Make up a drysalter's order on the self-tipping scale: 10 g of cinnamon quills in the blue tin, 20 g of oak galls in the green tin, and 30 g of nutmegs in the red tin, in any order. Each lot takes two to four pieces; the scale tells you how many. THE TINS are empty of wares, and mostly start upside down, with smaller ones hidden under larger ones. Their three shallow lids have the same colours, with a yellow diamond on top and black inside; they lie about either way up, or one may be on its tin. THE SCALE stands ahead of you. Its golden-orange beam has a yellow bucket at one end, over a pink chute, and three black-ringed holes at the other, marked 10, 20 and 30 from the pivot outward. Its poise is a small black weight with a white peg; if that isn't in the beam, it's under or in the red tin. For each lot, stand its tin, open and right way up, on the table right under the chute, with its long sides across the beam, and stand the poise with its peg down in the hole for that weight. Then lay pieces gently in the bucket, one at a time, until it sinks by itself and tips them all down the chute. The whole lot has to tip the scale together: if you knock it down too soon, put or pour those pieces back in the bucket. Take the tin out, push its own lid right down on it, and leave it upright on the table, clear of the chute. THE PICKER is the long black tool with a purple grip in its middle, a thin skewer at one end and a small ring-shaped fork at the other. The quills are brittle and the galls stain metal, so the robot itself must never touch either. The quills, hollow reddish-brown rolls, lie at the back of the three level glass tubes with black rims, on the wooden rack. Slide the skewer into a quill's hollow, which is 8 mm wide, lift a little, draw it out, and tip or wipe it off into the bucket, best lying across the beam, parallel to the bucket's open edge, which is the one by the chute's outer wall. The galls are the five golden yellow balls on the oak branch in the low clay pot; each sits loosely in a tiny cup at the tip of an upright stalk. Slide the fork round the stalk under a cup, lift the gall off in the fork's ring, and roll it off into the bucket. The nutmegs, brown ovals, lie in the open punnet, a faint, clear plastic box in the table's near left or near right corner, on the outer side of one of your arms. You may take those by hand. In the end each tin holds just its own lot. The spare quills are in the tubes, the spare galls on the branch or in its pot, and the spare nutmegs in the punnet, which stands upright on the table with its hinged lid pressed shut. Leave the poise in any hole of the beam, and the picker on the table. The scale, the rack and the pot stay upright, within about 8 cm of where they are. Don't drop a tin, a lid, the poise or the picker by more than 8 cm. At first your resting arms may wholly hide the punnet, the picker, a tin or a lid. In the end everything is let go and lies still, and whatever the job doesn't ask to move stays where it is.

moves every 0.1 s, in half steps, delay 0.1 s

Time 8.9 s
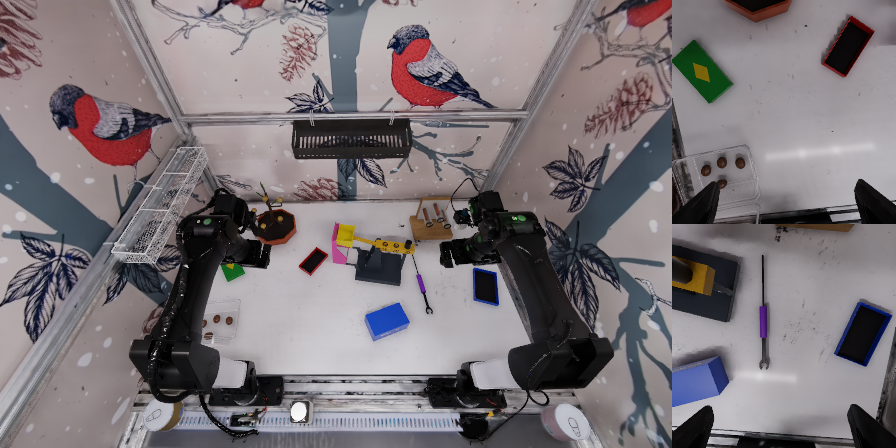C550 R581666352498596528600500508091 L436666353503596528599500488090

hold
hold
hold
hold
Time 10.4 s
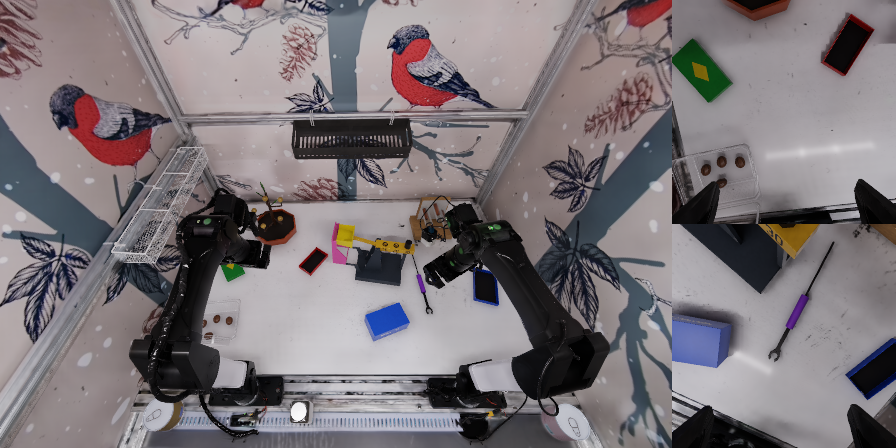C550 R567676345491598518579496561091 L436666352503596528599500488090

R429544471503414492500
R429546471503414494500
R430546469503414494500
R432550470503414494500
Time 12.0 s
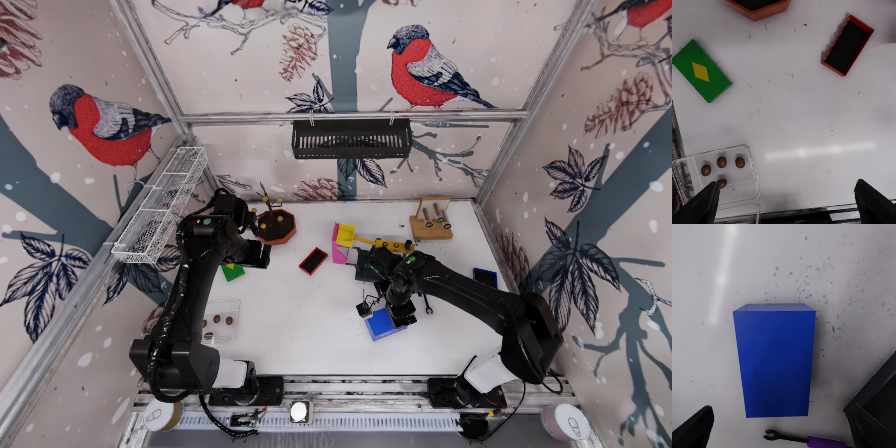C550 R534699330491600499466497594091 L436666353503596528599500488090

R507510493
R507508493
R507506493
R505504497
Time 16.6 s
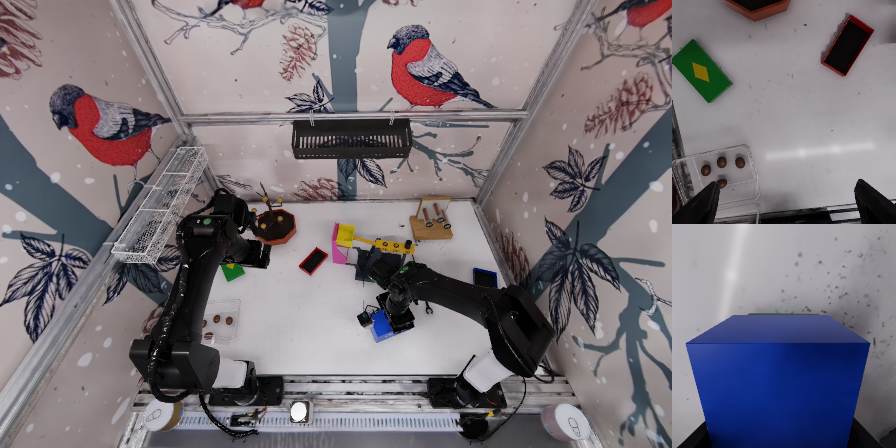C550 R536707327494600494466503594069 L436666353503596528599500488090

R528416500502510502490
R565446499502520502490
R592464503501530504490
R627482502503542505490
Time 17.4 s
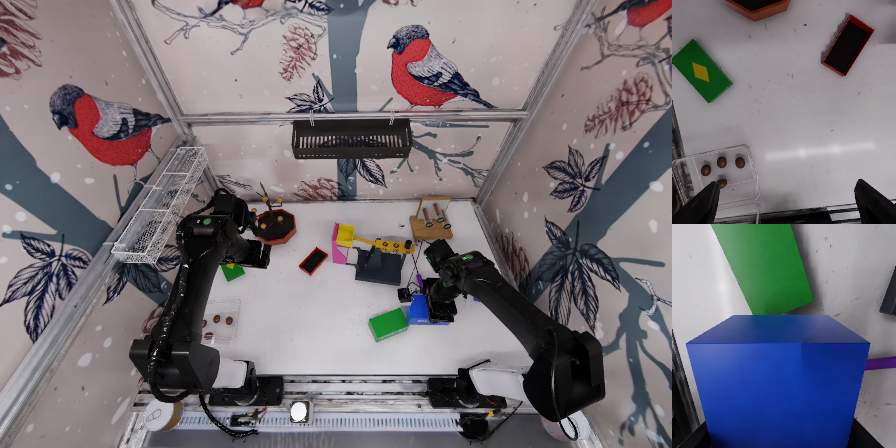C550 R570697329490599502512499599069 L436666353503596528599500488090

R647536503507546497490
R632536507509542495490
R622534512511538496490
R597540516511528496490
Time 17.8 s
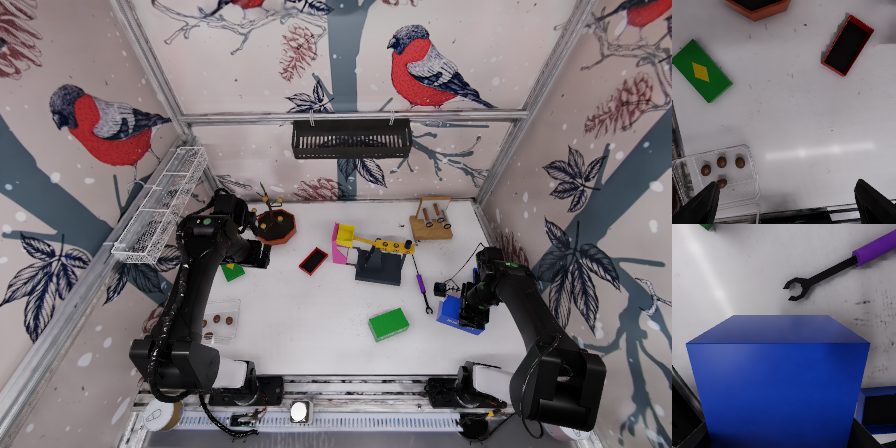C550 R593702328492600505543499590069 L436666353503596528599500488090

R576550517509520495490
R541558512507508497490
R519562511505502497490
R505550505502498498490
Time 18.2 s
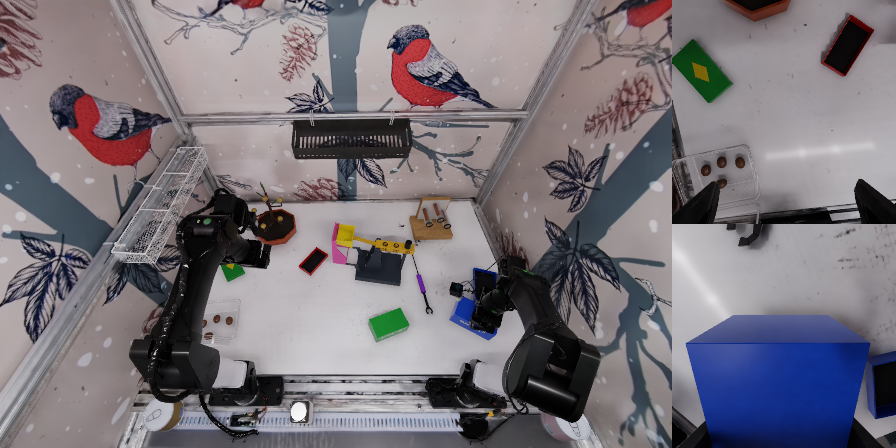C550 R602711328493600506553499585069 L436666353503596528599500488090

R502538502500498498490
R504522503
R502514500500498498490
R502510500
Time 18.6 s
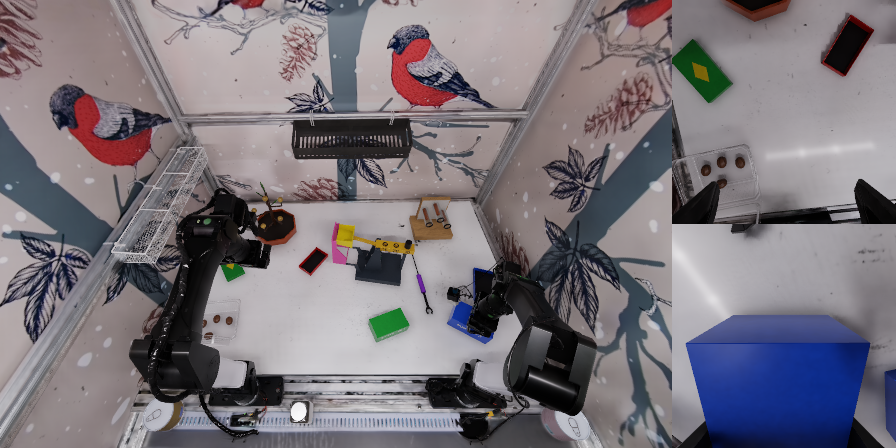C550 R601715327492600506553499585069 L436666353503596528599500488090

R502508500
R502508498
R502506498
R502506498
R502506498
R502506498
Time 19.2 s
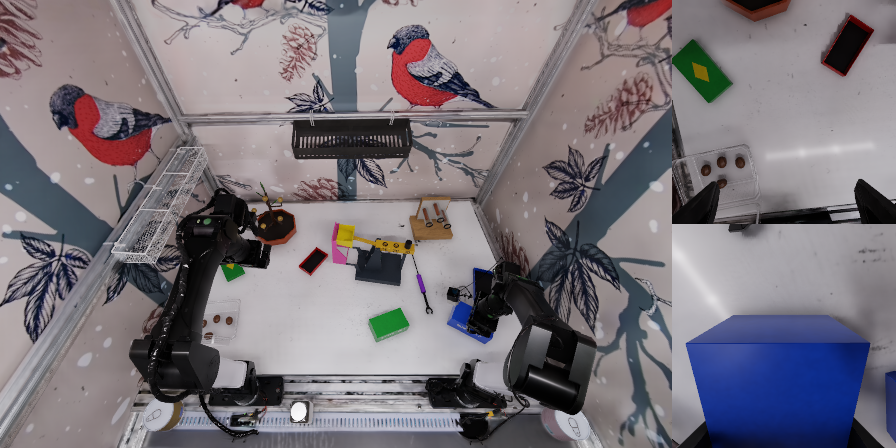C550 R601716327492600506553499585069 L436666353503596528599500488090

R502504498
hold
hold
hold
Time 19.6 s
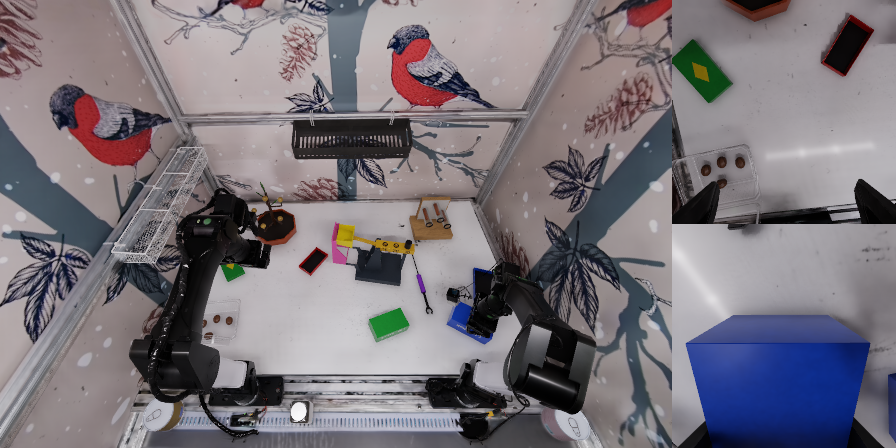C550 R602716327493600506553499585069 L436666353503596528599500488090

hold
hold
hold
R500500500500500502519
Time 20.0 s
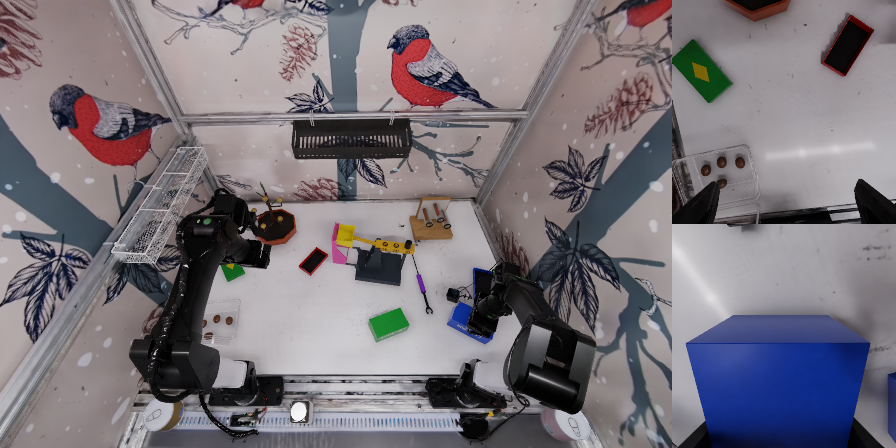C550 R602716327493600505552499585069 L436666353503596528599500488090

R500500500500500502519
R497498495498500502514
R494498489495500503500
R490480482491500505500
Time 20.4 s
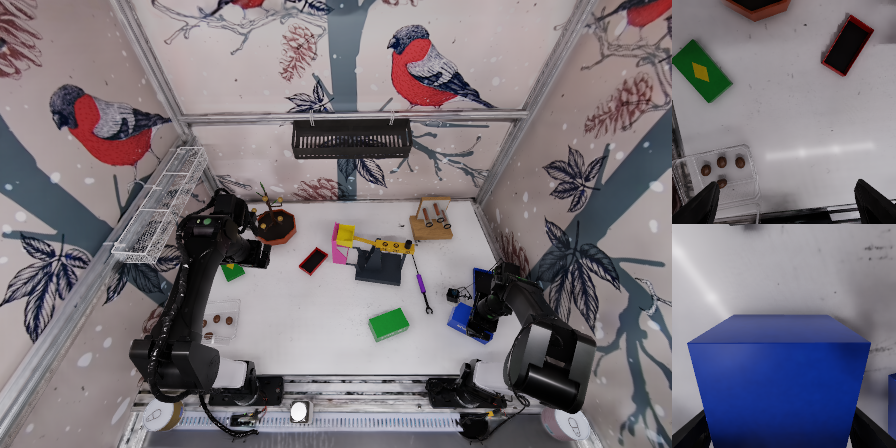C550 R602716327493600505552499586087 L436666353503596528599500488090

R487460476489500506500
R484434484493496505500
R481414495498494500500
R455422505502484498500
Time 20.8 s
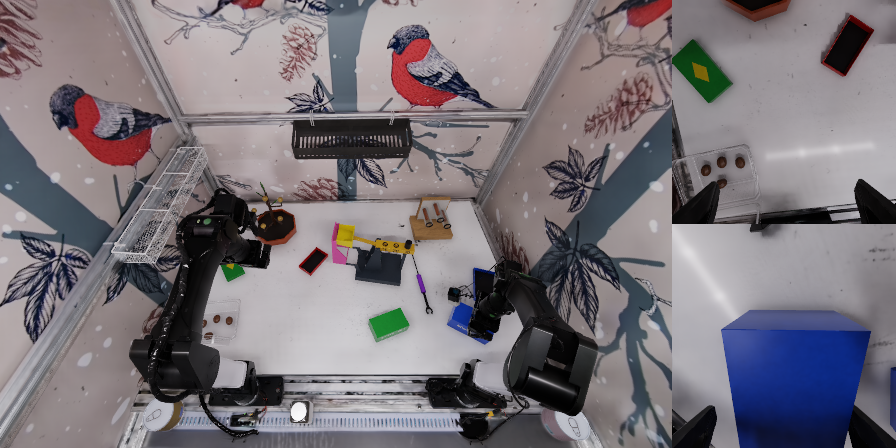C550 R601709326492600503551502586087 L436666353503596528599500488090

R430438508502476498500
R393466502500466500496
R373480500500462500500
R357488497500456500500
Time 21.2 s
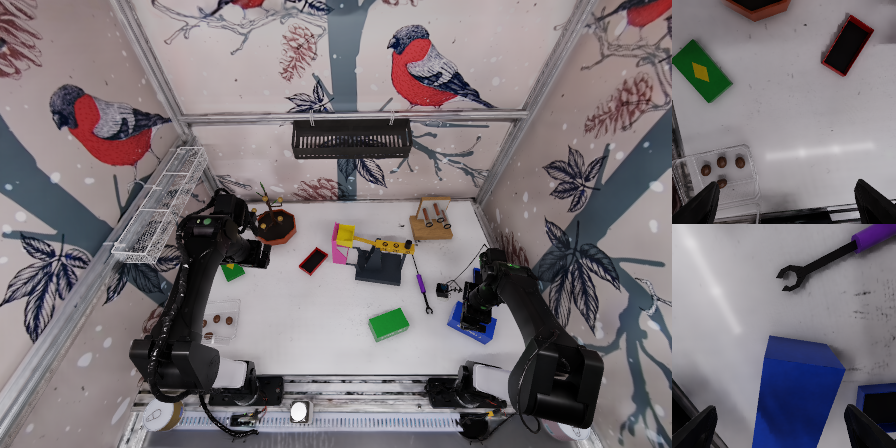C550 R585703329492600504529499596084 L436666353503596528599500488090

R355494493500456502500
R352494492498452500500
R347492498500450500500
R353486507504452503500
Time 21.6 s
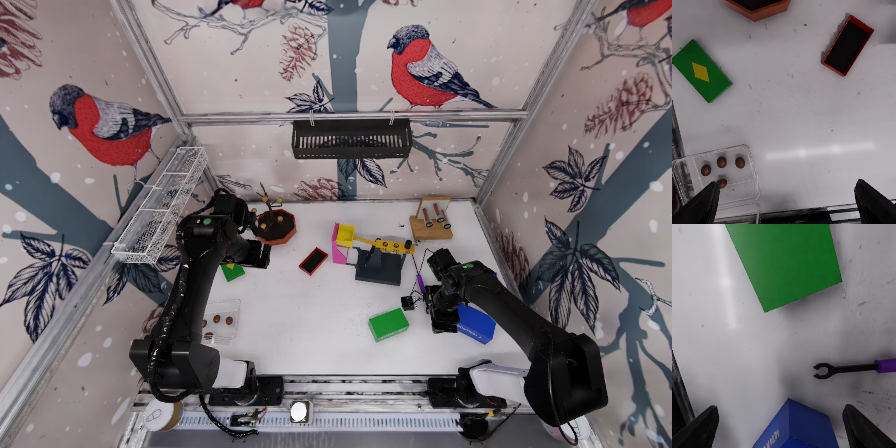C550 R560703326492600497494502600084 L436666353503596528599500488090

R365484509506458503500
R392486508506468503500
R410490505506472503500
R443492504504484503500
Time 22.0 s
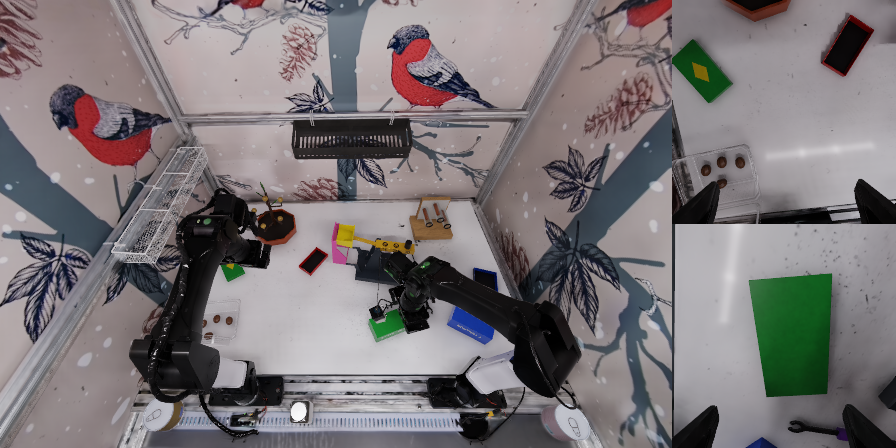C550 R541702326493600496470501595084 L436666353503596528599500488090

R463492505504492503500
R479492505
R485492506
R487492506
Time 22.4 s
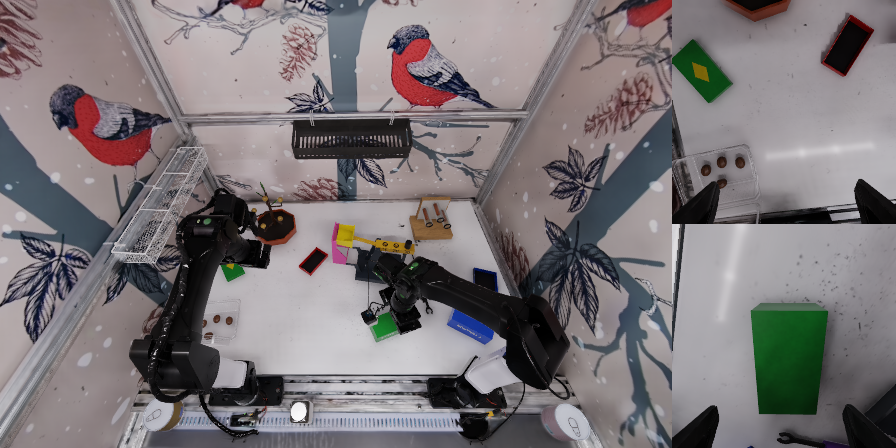C550 R538702325493600496466501594084 L436666353503596528599500488090

R489492506
R489492506
R489492506
R489492506
R493496505
hold
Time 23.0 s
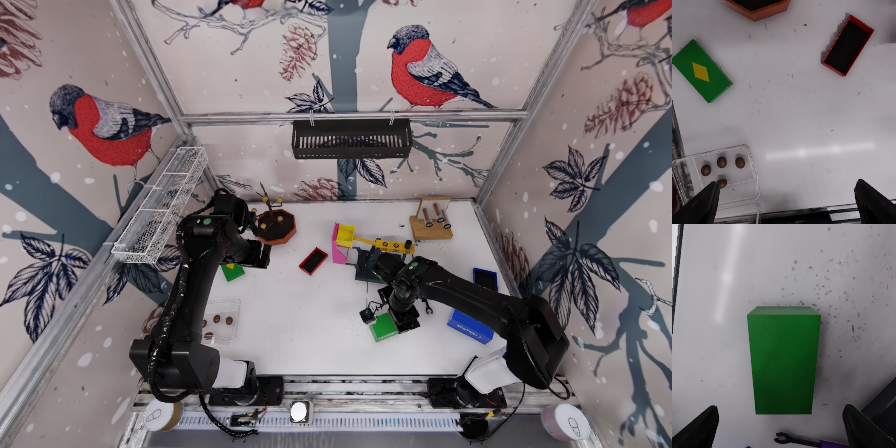C550 R537701326492600497466500594084 L436666353503596528599500488090

hold
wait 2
R495502505502498502500
R490504511505500505500
R486526514507500505500
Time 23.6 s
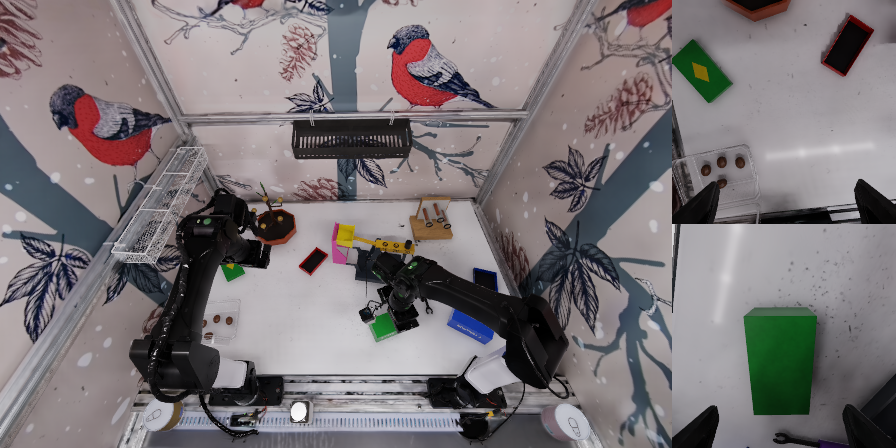C550 R536702327491600498466499594084 L436666353503596528599500488090

R484550516507500507500
R491574505
R498586500500500500500
R501570494498500498500
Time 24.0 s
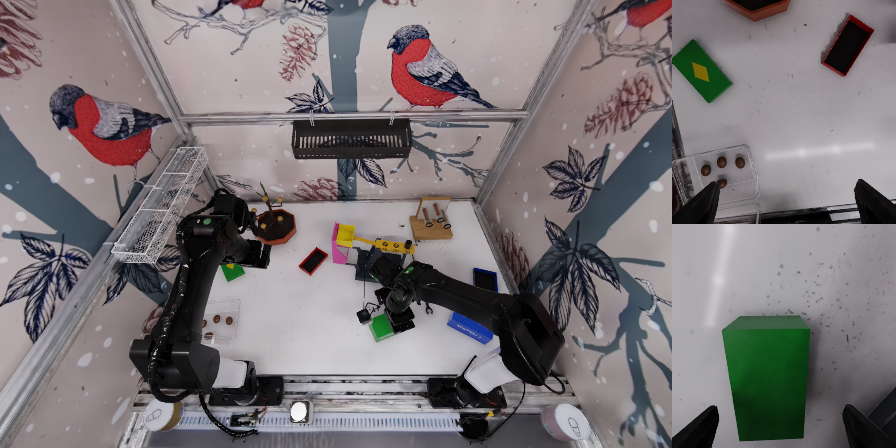C550 R535711328490600500466497594084 L436666353503596528599500488090

R503554492498500498500
R505532493498500498500
R508520489496500497500
R507512491
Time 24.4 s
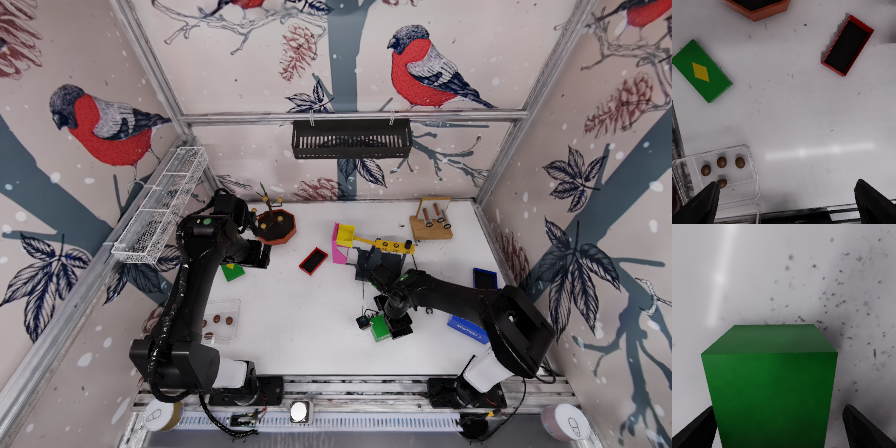C550 R535716327491600499466498594084 L436666353503596528599500488090

R509512491
R510510489
R510510489
R510510489
R510510489
R507508491
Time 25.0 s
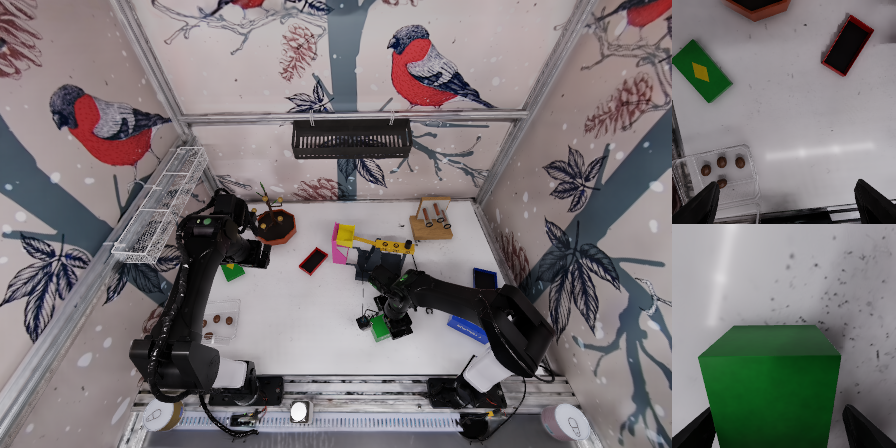C550 R536717327492600498466499594084 L436666353503596528599500488090

R503504496
hold
hold
hold
R500500498500500500469
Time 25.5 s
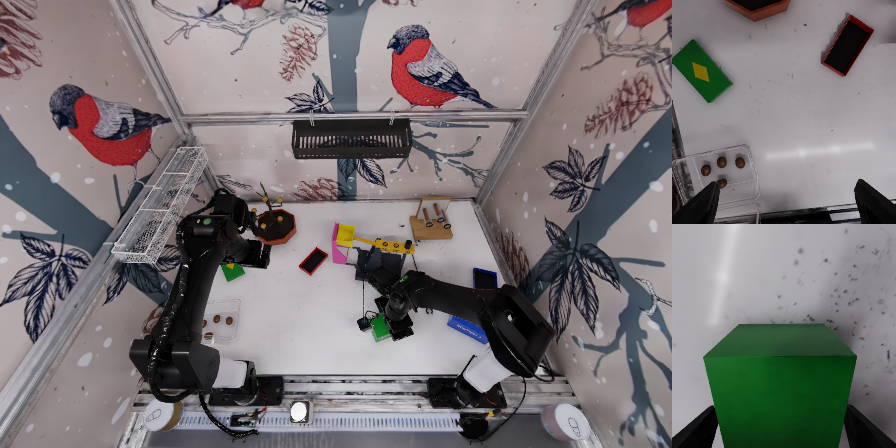C550 R536718326492600497466500594084 L436666353503596528599500488090

R500500498500500500469
R500500500500500500483
R500500500500500500493
R500500500500500500493
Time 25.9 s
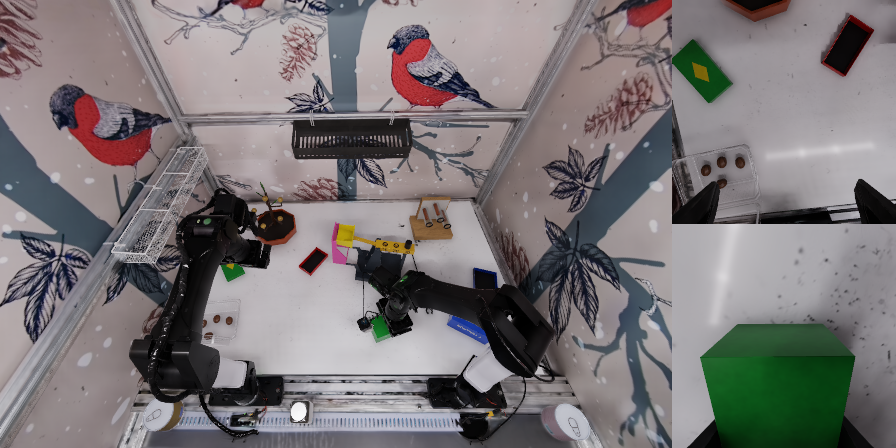C550 R536718326492600498466500594060 L436666353503596528599500488090

R500500498500500500493
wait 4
R505498493496500497490
R512496488495500495490
R517470480491500493490
R524446475489500490490
R521414479491502491490
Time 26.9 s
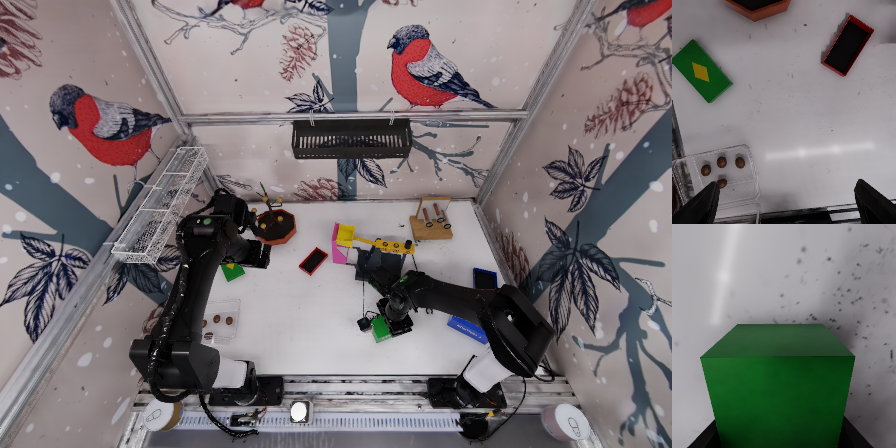C550 R538717324495600494466504594060 L436666353503596528599500488090

R509388491
R506392511502514502490
R513410522504524503490
R535438535503542505490
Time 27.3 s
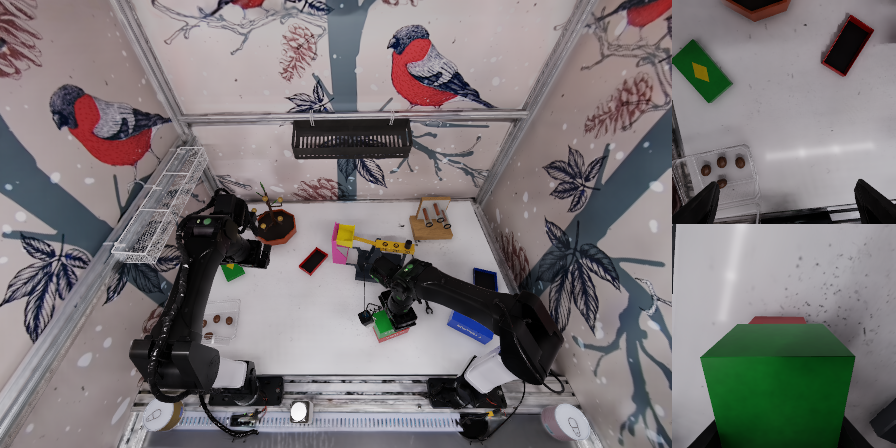C550 R537702326494600496470502595060 L436666353503596528599500488090

R553454550505556509490
R578462562510570514490
R593464566515576518490
R606468562515580518490
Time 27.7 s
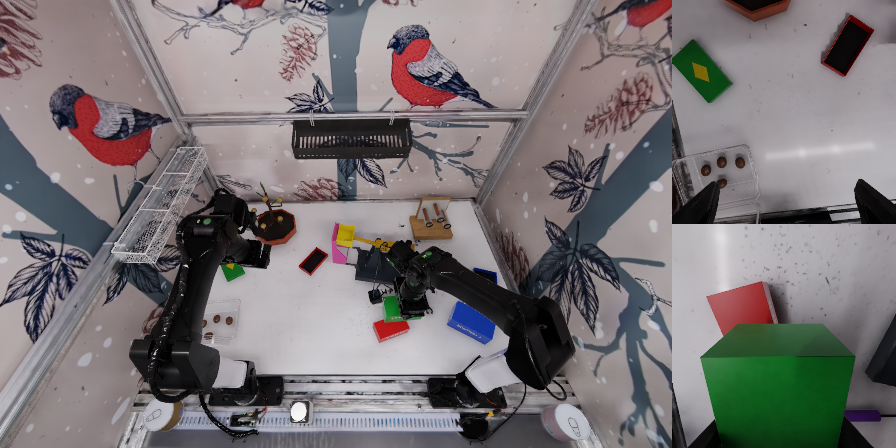C550 R549698335490599502503499600060 L436666353503596528599500488090

R608472560514580518490
R606474566510582518490
R605476570504584515490
R601478584498588512490
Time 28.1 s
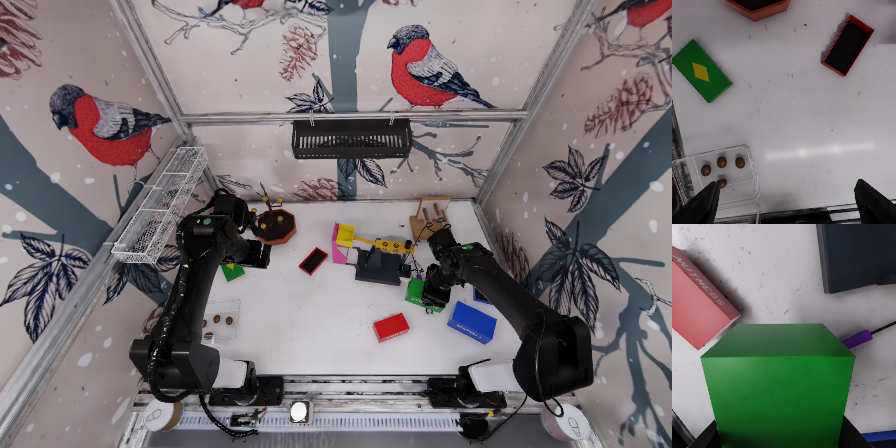C550 R569696343487599510547497588060 L436666353503596528599500488090

R597478599493588509490
R592492619489590504490
R591508624488590500490
R581528625490584497490
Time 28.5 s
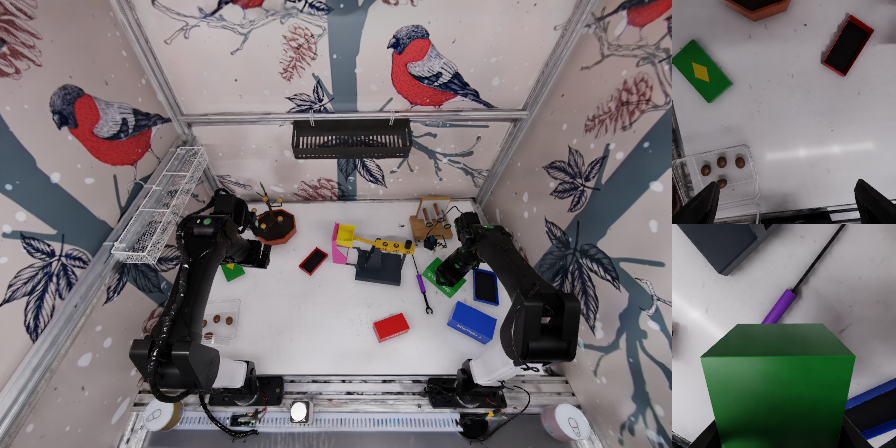C550 R584697361489599509581504558060 L436666353503596528599500488090

R575540624496578489490
R557546605504560488490
R546546598512548486490
R533548567514528490490
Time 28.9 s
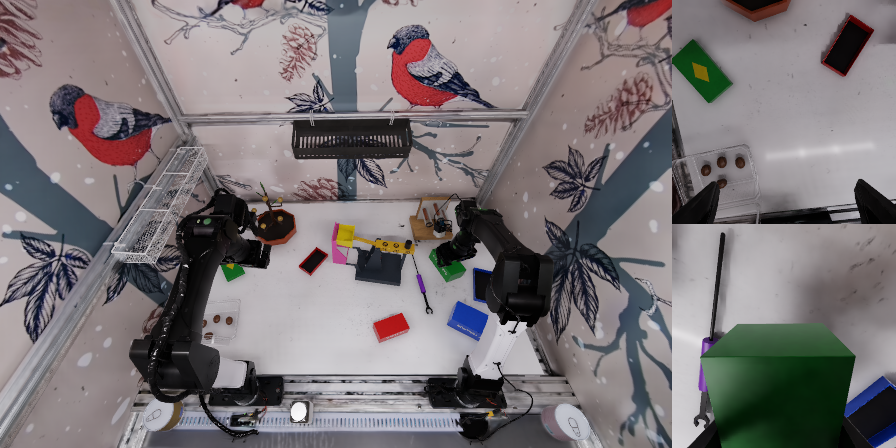C550 R591707376495600506595503530060 L436666353503596528599500488090

R523550550513514492490
R516542531511506496490
R514538512505504497490
R513526508
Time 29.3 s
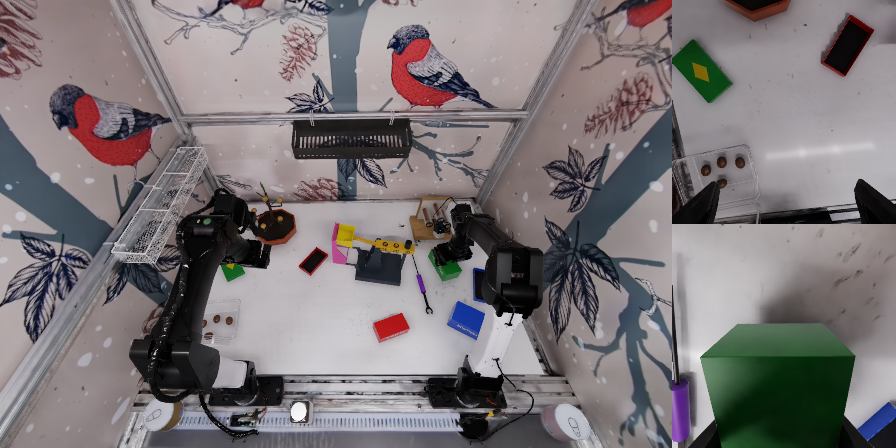C550 R592715379497600508597501526060 L436666353503596528599500488090

R513518508501504496490
R513508510
R513504510
R514500512
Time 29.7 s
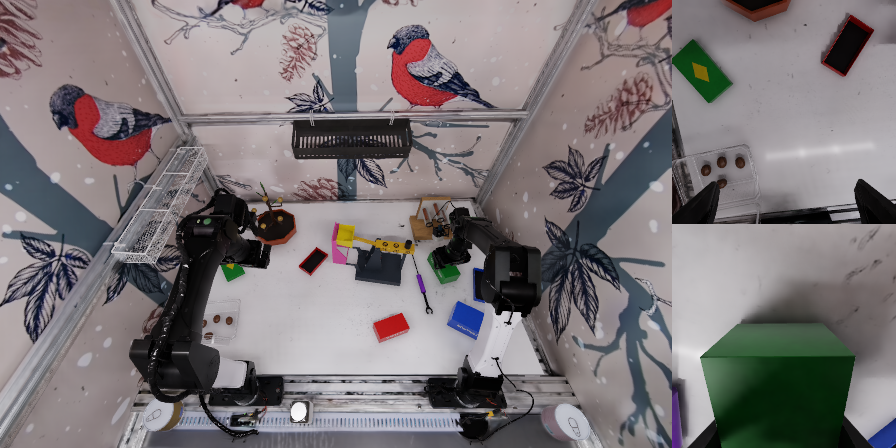C550 R592718378497600507597501526060 L436666353503596528599500488090

R514500512
R514500512
R512498512
R512498512
R511498510
R509498507
R506498503
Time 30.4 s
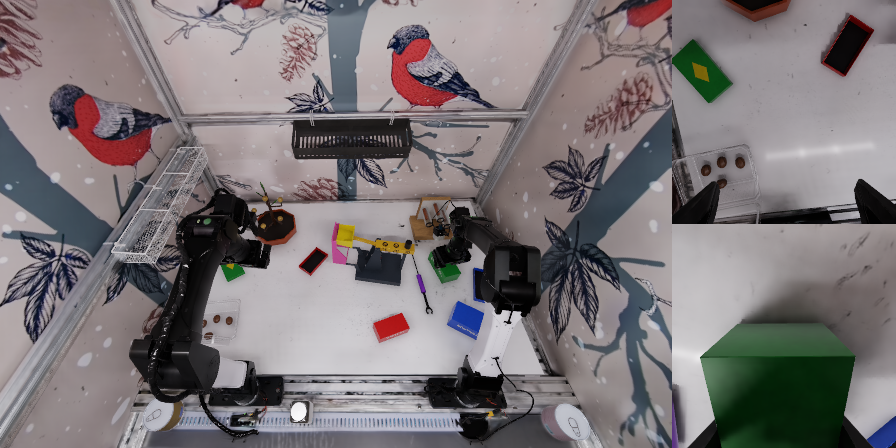C550 R594718380498600508597500524060 L436666353503596528599500488090

hold
hold
hold
R500498500502500500519
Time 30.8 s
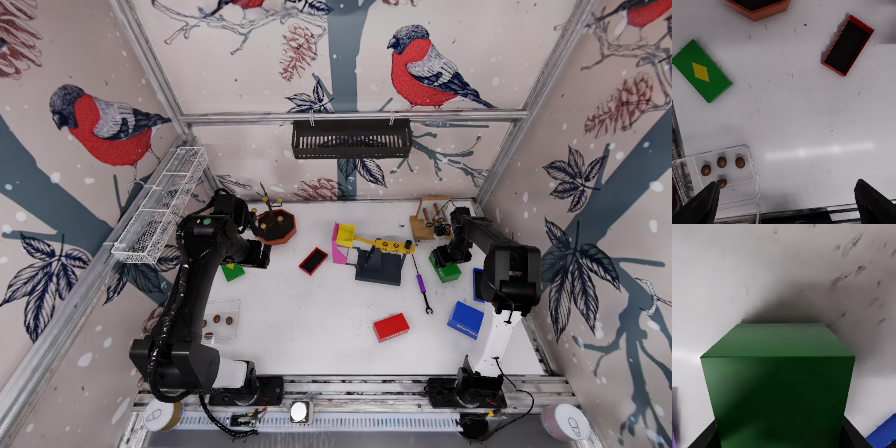C550 R594718380498600508597500524060 L436666353503596528599500488090

R500498500502500500519
R499498496498500502514
R497498490
R497480481492498503500
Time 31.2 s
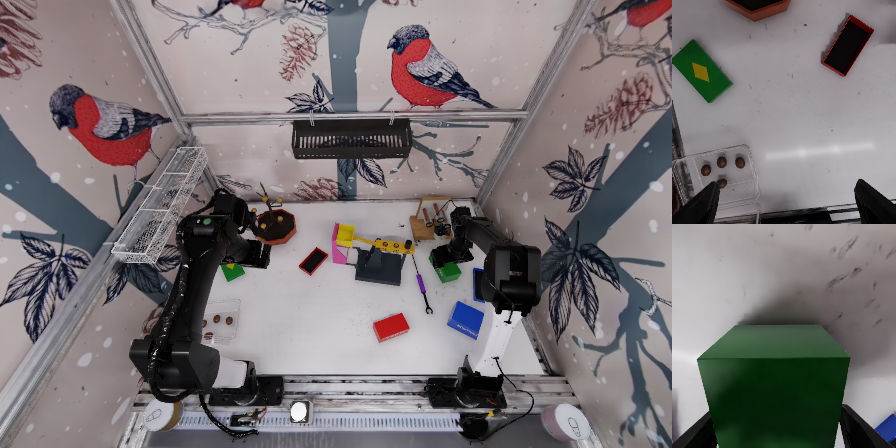C550 R594718380499600508597499524078 L436666353503596528599500488090

R496462475490496503500
R490432472493488505500
R482412471497480508500
R462392458506460513500
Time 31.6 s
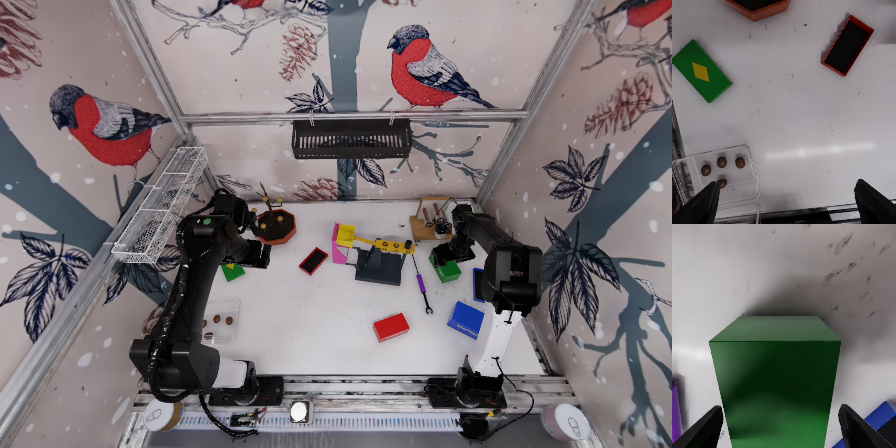C550 R594713378498600505597501526078 L436666353503596528599500488090

R443378449516444516500
R416380425520428513496
R399394402519416509500
R379432387514408502500
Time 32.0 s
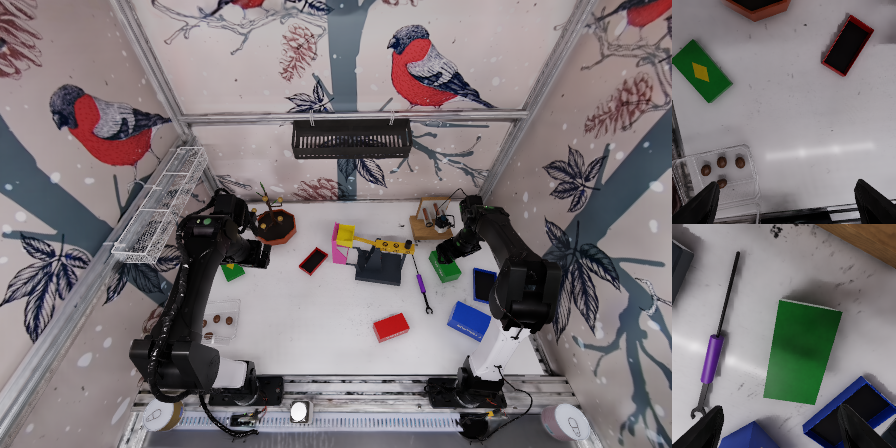C550 R587694371492599515586499550075 L436666353503596528599500488090

R377460387510408497500
R385494390507408495500
R390514397503410494500
R399534402499410492500
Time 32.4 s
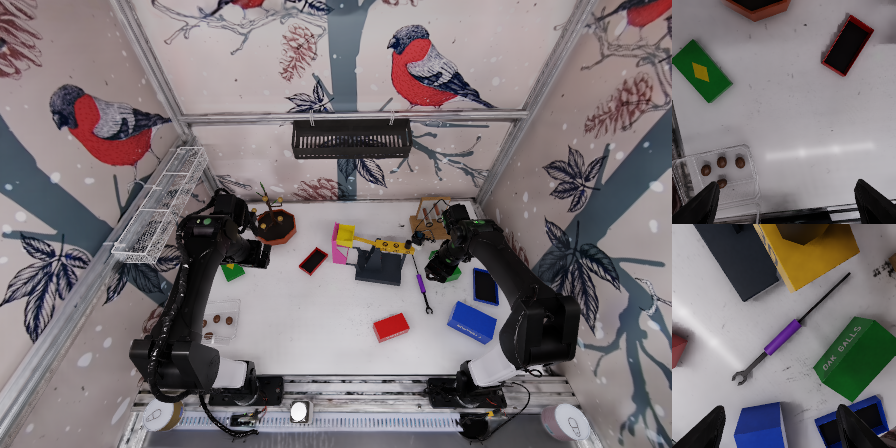C550 R568690355488598515555494583075 L436666353503596528599500488090

R402542407497410492500
R408548410497412492500
R412548410495414491500
R422542412495420491500
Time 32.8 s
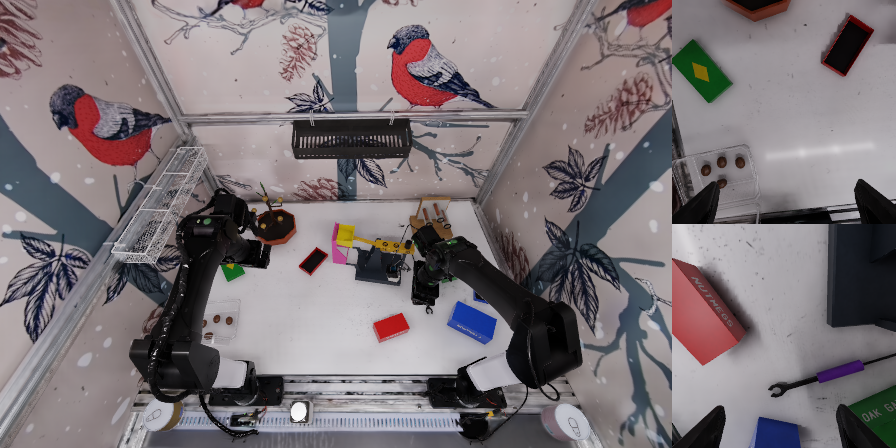C550 R553698340488599505513496599075 L436666353503596528599500488090

R428536415495424493500
R442526425497438493500
R453520434497448493500
R469514451497464495500
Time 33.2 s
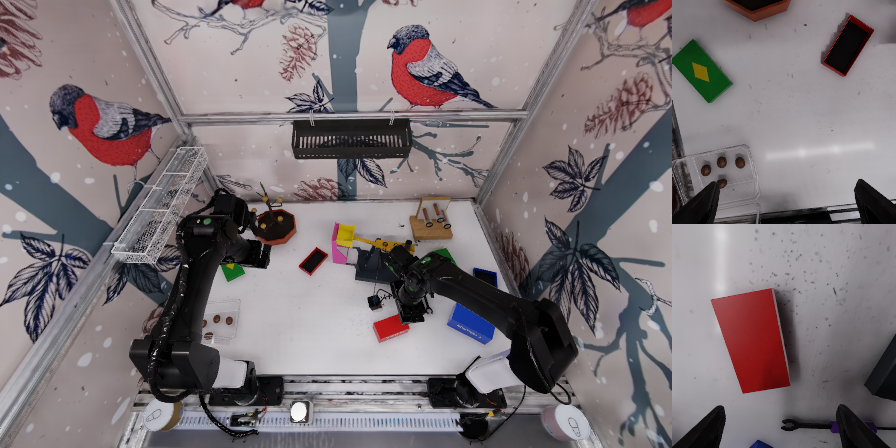C550 R541702329490600500479498598075 L436666353503596528599500488090

R481512463497474495500
R494512473496484497500
R499510478496490497500
R503510480494492497500
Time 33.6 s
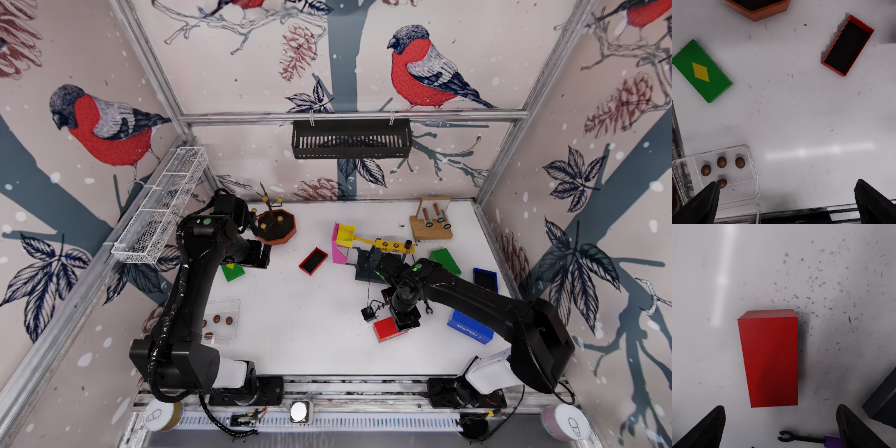C550 R538702326491600500471498596075 L436666353503596528599500488090

R503508482494492497500
R503508482494492497500
R503506482496492497500
R504506484496494497500
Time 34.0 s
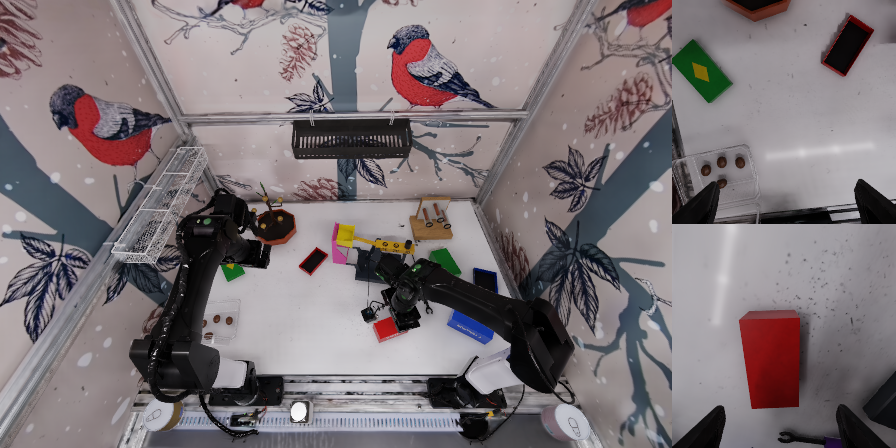C550 R538703326491600499470498595075 L436666353503596528599500488090

R504504486
R503500492
R503498494
R503498496
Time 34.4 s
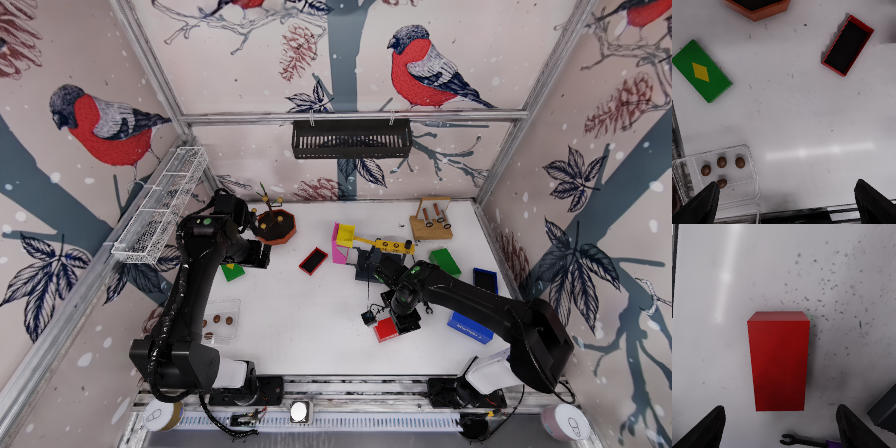C550 R539703325492600498468499595075 L436666353503596528599500488090

R503498496
hold
hold
hold
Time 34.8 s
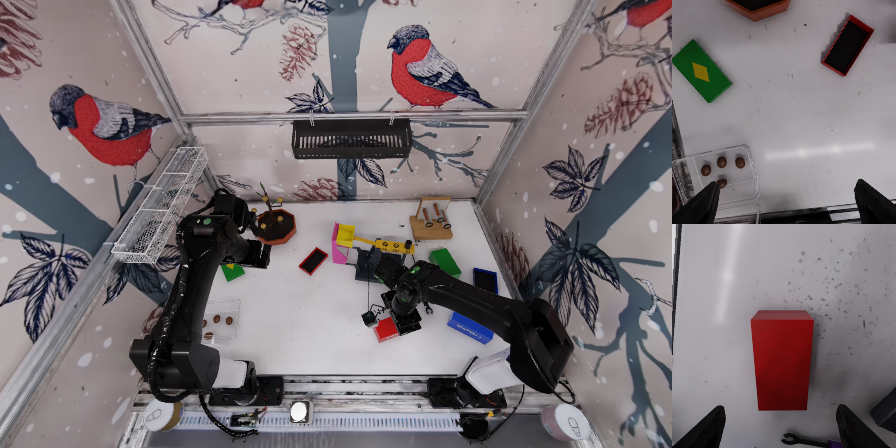C550 R539703324493600498468500595075 L436666353503596528599500488090

hold
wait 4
R493502505501500504500
R488504510505500507500
R482528515507500509500
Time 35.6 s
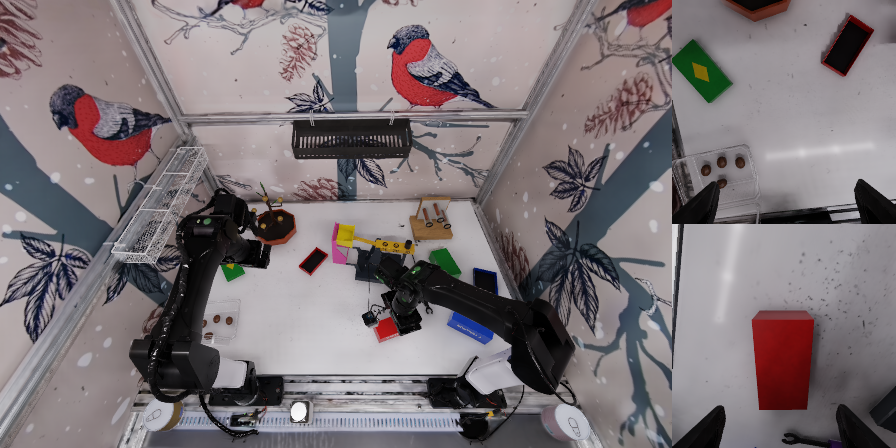C550 R539703324492600498468500595075 L436666353503596528599500488090

R476548523511500510500
R479568519507500507500
R480576515505500505500
R484568510502500502500
